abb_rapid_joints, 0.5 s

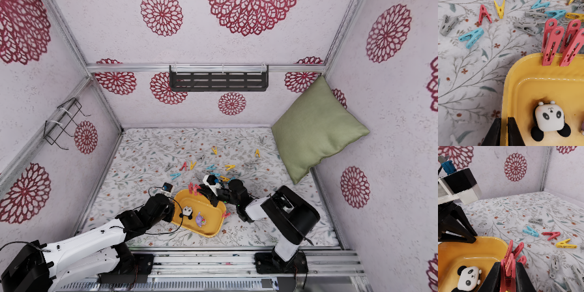R joints 39 97 27 58 -29 -4, 266 18 124, 36 92 -18, 93 -37 -1, 15. L joints -45 57 23 -15 -17 -20, 220 152 70, 65 -23 -72, -34 -94 0, 7. Camera -127 -61 883, 64 0 -77, -1 -100 0
T_ROB_R: MoveAbsJ [38.8,97.5,27.4,58.5,-29.1,-4.0], vmax, fine, tool0;
T_ROB_R: g_MoveTo 15.2;
T_ROB_L: MoveAbsJ [-45.3,57.3,22.6,-15.5,-17.3,-19.8], vmax, fine, tool0;
T_ROB_L: g_MoveTo 6.7;

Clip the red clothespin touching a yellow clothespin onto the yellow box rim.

T_ROB_R: MoveAbsJ [38.8,98.0,27.8,58.5,-29.4,-4.1], vmax, fine, tool0;
T_ROB_R: g_MoveTo 10.1;
T_ROB_L: g_MoveTo 2.1;
